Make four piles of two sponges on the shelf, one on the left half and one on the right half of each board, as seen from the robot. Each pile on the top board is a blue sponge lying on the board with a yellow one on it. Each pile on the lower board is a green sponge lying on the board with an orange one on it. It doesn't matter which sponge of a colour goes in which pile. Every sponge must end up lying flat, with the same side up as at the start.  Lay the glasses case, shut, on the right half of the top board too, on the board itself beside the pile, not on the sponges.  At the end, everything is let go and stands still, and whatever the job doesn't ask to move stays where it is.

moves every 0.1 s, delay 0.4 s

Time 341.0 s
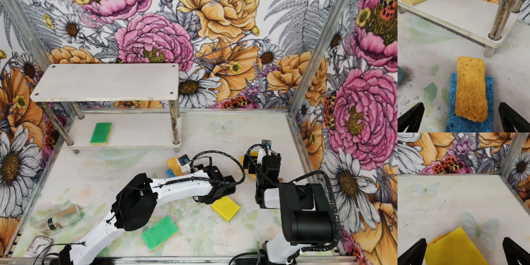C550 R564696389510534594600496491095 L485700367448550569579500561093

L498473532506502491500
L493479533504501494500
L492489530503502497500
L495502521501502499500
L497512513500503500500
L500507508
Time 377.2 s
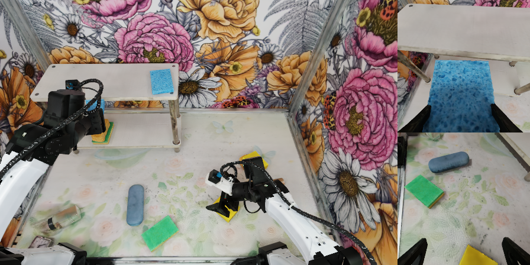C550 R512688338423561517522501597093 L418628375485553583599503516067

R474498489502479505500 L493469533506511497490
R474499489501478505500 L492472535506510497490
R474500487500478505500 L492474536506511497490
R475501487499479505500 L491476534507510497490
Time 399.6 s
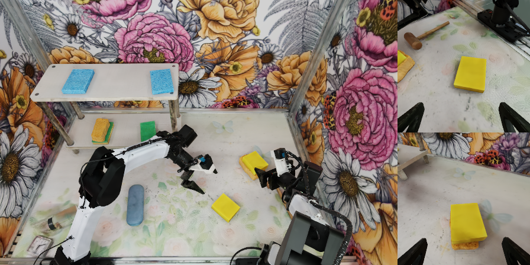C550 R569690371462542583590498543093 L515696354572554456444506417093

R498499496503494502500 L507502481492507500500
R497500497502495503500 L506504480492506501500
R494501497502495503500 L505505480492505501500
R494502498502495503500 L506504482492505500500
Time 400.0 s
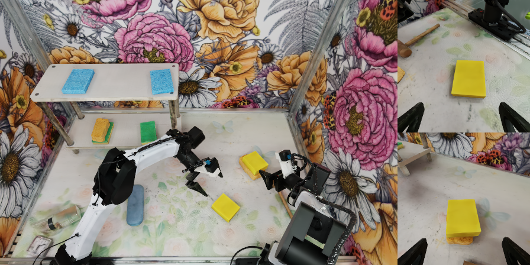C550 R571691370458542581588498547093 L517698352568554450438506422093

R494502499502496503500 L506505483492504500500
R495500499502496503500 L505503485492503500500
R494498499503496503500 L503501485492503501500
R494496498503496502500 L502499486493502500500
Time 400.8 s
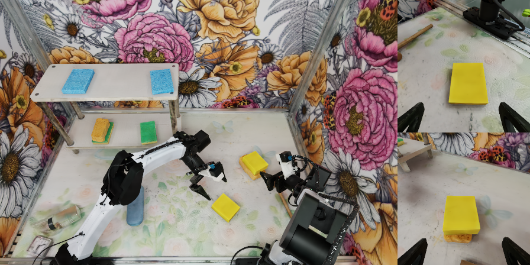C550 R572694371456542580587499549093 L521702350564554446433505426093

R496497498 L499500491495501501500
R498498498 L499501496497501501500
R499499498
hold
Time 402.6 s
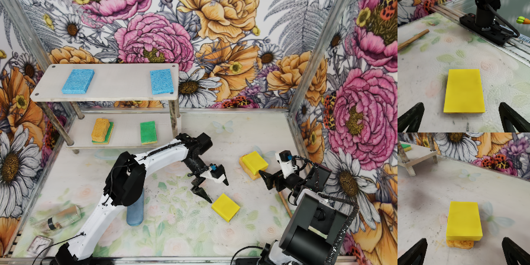C550 R569691373452537580585496553093 L523703346564550442432503427093

R501513523502504499500 L510511494500498501500
R504514518502504499500 L505515498
R504514514502504498500 L502518500500498502500
R503515510502503499500 L501521499500498502500
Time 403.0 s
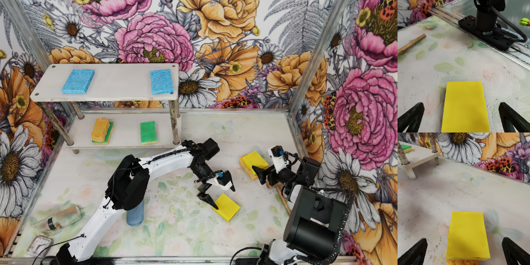C550 R564695378450537578584498554093 L529704340564549441431504428093

R502517507501503499500 L500523499499498503500
R501518505 L500524498499498503500
R501516505500502499500 L500523499499499503500
R501511505 L500518498
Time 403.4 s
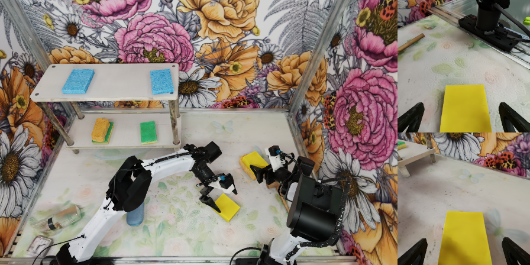C550 R564700381452537579585498553093 L530707340564549441431504428093

R501509505 L500515498
R501509504500502500500 L500512499
R500512502 L500513498
R500510502 L499512498
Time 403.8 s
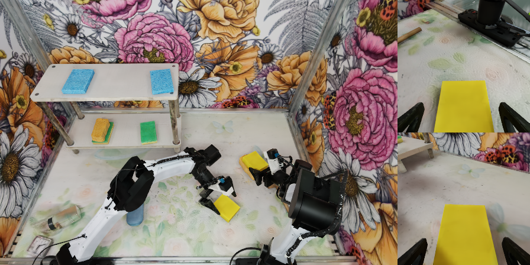C550 R564704381452538579585499552093 L530711339564549441431502427093

R500510502499502500500 L499514497499499503500
R501510503499502500500 L499515497499499503500
R501509503 L499514498499499503500
R500508503 L499512497500499503500
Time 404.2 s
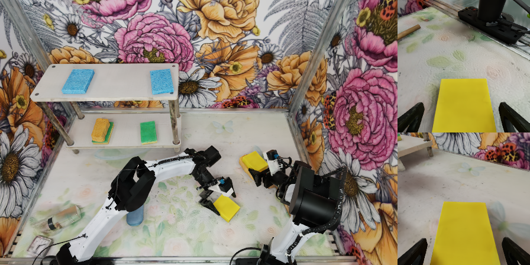C550 R564707381452538579585500552093 L530713339564549441431502427093

R501505503 L499510497
R501504504 L499509498
R500505503 L500508498
R501505503 L500507498
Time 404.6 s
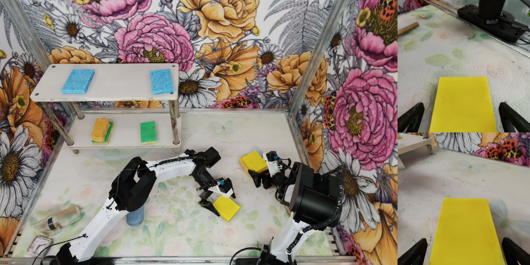C550 R564708381452539579585501552093 L529714339564549441431501427093

R500504503 L500506499
R501502502 L500505500
L500502502
L499502502
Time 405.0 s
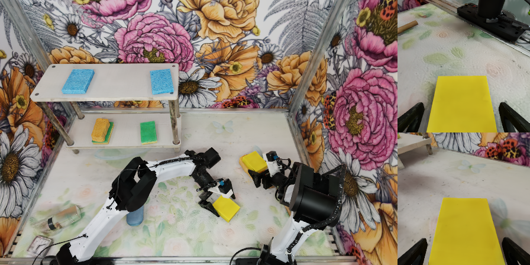C550 R564709381452539579586501551093 L529715339564549441432500427093

L499501501
hold
hold
hold
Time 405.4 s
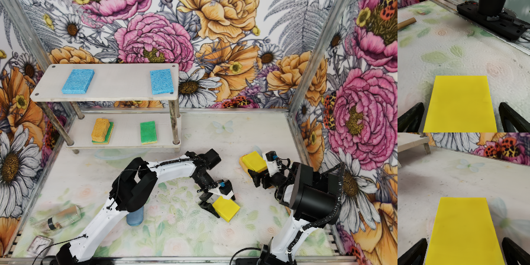C550 R564709382454539579586500550093 L529716339563551441432500427093

hold
R499500500499499500460 L500499500499500500460
R499500500499499500460 L500499500499500500460
R499500500499499500473 L500499500500500500473
R500500500500499500491 L500499500500500500491
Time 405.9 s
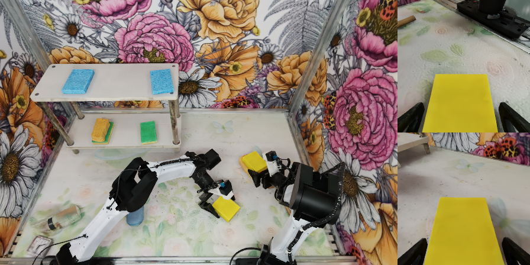C550 R564709382454539580586500550093 L529717339563551441432500427093

R500499500500499500492 L500499500499500500492
R500499501501499500492 L500499500499500500492
R499481502502500499490 L499479503502499497490
R498463503504500498490 L499458506504497494490
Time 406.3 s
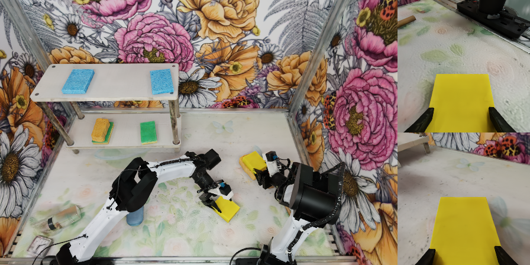C550 R564709381453540579586501550057 L529717339563551441432500427058

R491448505506500498490 L493440513507492491490
R487440508507501499490 L489422520510488487490
R490462505503502501490 L494432522510489487490
R488471505499504503490 L485438526509485489490
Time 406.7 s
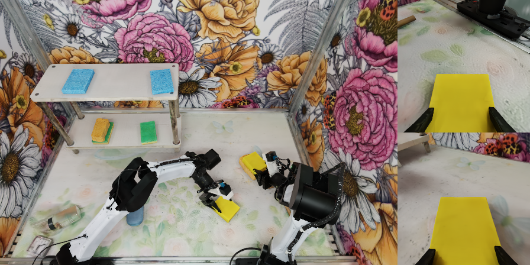C550 R564709381453540579586502551057 L529717338563551441432499427058

R486473506498506503490 L475450523505482493490
R480463508500506503490 L459456518501478498490
R480454511503506502490 L457448522501475497490
R482453512503508503490 L457443524502474497490
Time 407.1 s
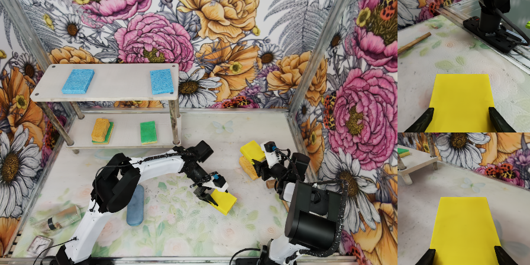C550 R559692383452535581585496552057 L525698342573548451441509420058

R482455512502508503490 L457444522502474497490
R482455511502509503490 L456448522501474498490
R482454511502509503490 L454452521501473499490
R485458511502509503490 L459455520501475499490
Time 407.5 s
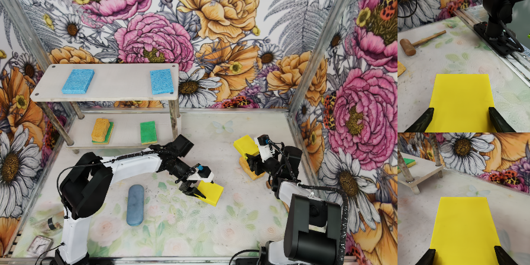C550 R550682385452534581585497552057 L509689345581549467460503408058

R488463511502509503490 L463458519502477498490
R492468510501508503490 L469464517503480498490
R491470510501508503490 L468468516502481499490
R490468511502508503490 L466468516502480499490
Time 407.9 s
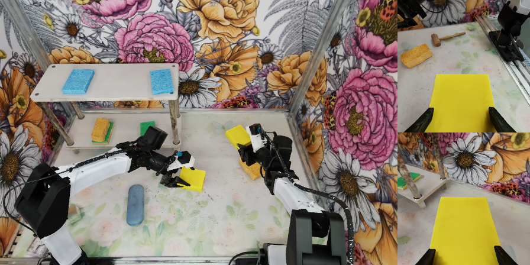C550 R541672387453532582586498550057 L496677349586549485482501402058

R489469511503507502490 L467468515502481499490
R487465512503507502490 L461464516503478499490
R484461514503508502490 L457460517503476499490
R481456515504508503490 L451456519503474499490
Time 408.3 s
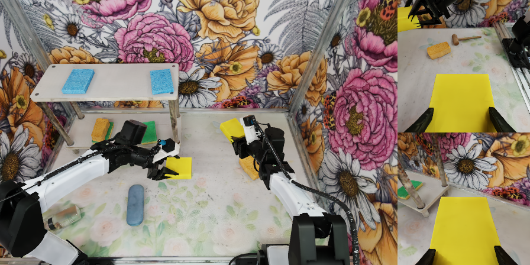C550 R536665389455533583588500548057 L485667354588548502502501400058

R480455515504508503490 L450454519503473499490
R482456514504509503490 L450450520503472499490
R483456514503509503490 L450446520504472499490
R485458513503509503490 L453450520503474499490
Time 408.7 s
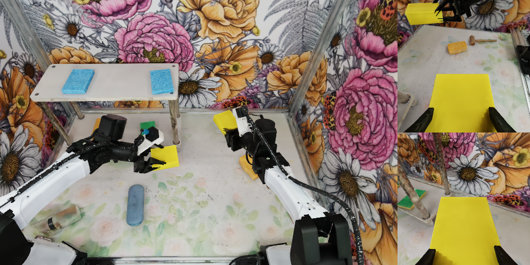C550 R527655392456531584589500546057 L471656359585548523526501404058

R487460513503509503490 L455457520503475500490
R491467511503509503490 L463467518502479500490
R488466511503508503490 L460466519502478501490
R484462512503508503490 L455460522502476501490
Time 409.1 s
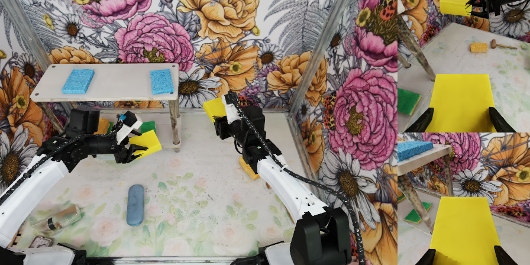C550 R517643395458529586590500544057 L456644365576548545551500414058

R481460513504507503490 L453457524504475500490
R482462511504507503490 L455461524504476500490
R488469510504507503490 L461469520503479501490
R487473510503507502490 L462470521503480501490
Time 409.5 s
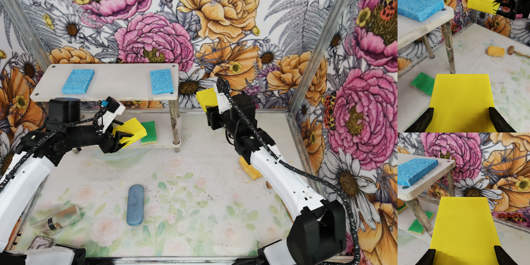C550 R512636398460528587591500541057 L446638369566550556566498425058

R485473510503507502490 L461468522504479501490
R484472510503506503490 L461469521504480501490
R483473509504505503490 L460469523505480501490
R483474510504505503490 L459470525505479501490
